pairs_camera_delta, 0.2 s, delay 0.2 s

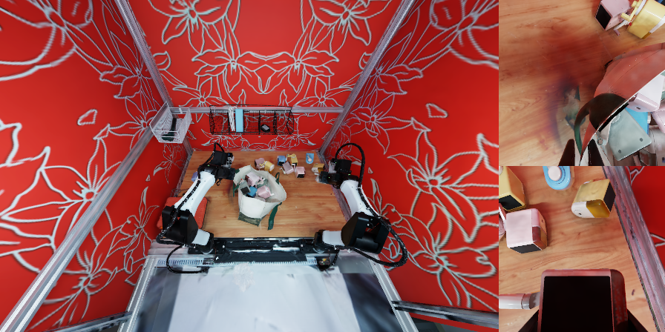R 473 74 864, 14 5 99, 97 19 -15, 59. L -107 48 844, 28 12 95, 94 16 -30, 10. Camera 879, 1 -64 -77

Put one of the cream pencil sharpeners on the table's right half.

R: position x=+19 y=+13 z=+69 rotation rx=+3.0 ry=+2.1 rz=+1.8 grip=-40 | L: position x=+0 y=+0 z=+0 rotation rx=-0.1 ry=+0.0 rz=+0.0 grip=-10
